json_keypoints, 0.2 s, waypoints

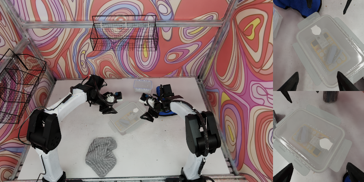R 373 -115 116, 18 73 -65, 95 -29 -6, 90. L 385 55 145, 9 -61 -79, -100 -4 -9, 64. Camera -120 -67 905, 63 0 -77, -2 -100 -1
{"right": {"points": [351.4, -203.1, 194.1, 321.2, -99.0, 119.0, 425.7, -131.1, 112.3]}, "left": {"points": [373.7, 127.9, 240.1, 343.3, 53.5, 141.6, 426.8, 56.9, 149.0]}}

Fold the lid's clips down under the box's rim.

{"right": {"points": [349.5, -200.9, 189.4, 314.9, -102.4, 108.7, 422.6, -125.4, 109.6]}, "left": {"points": [354.1, 136.6, 218.3, 295.7, 77.0, 115.9, 405.9, 70.0, 116.7]}}
